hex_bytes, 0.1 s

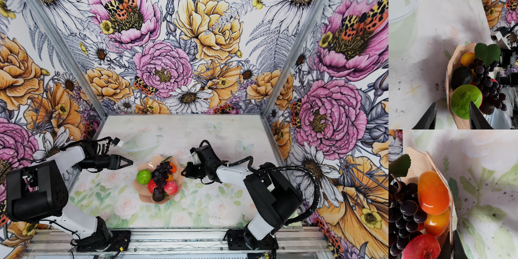R -52 734 332, -75 64 14, 66 73 18, 3. L -316 686 363, 82 53 23, 57 -73 -36, 41. Camera 797, 0 76 64, 100 0 0

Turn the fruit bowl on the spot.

85880081F82C76B781FFF800800800800800800932
